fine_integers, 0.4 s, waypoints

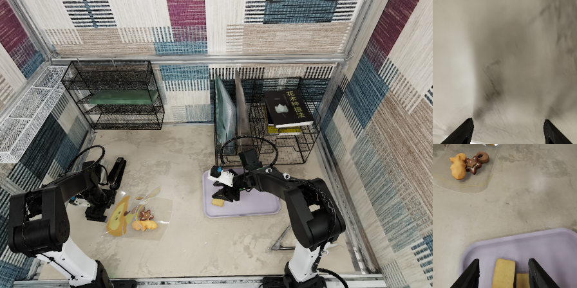R 317 -60 95, 7 80 -60, 99 -12 -4, 49. L 275 368 21, 0 3 -100, 99 -13 -1, 70. Camera -123 -68 909, 63 0 -77, -2 -100 -2
31654,-6014,9549,-17789,-15527,-8557,4937,27533,36810,2098,-23460,-20561,-254,6971

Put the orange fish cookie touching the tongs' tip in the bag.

35313,-14558,9474,-18087,-16379,-7798,4988,27528,36833,2099,-23430,-20567,-250,7010
